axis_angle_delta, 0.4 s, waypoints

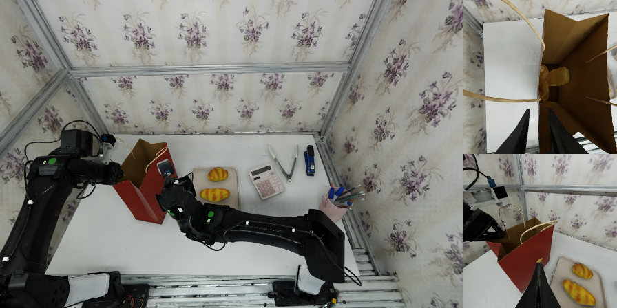R 261 117 303, 86 48 -18, 49 -87 1, 0. L 309 299 263, 54 -9 -84, -15 -99 1, 25. Camera -136 -67 862, 66 -1 -75, -2 -100 0

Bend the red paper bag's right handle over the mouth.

right position: 3.8 2.7 -0.5; rotation: -0.86 0.47 -0.19 0.2; gripper: 0.0
left position: 0.2 0.0 -0.2; rotation: 0.31 -0.95 0.06 0.1; gripper: 0.0
